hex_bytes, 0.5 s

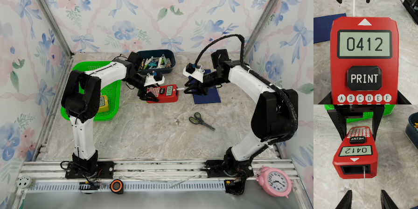R 150 661 509, -76 64 11, 18 5 98, 37. L 12 713 514, 78 61 -14, -17 -2 -99, 71. Camera 842, 1 84 53, 100 -1 0

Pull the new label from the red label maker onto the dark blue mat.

80281B8137D47F77EFAC28008008008008008005A0
